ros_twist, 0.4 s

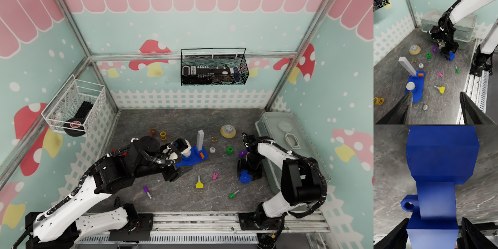R 201 -270 51, -25 8 -97, -33 -94 0, 72. L 151 53 350, 40 -77 -50, -90 -43 -6, 66. Camera -115 47 883, 63 -1 -78, -1 -100 0

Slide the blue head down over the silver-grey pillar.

right_twist: {linear: {x: 0.000, y: 0.001, z: 0.000}, angular: {x: 0.00, y: 0.01, z: 0.00}}
right_gripper: {position: 0.073}
left_twist: {linear: {x: 0.000, y: 0.000, z: -0.001}, angular: {x: 0.00, y: 0.00, z: 0.00}}
left_gripper: {position: 0.066}
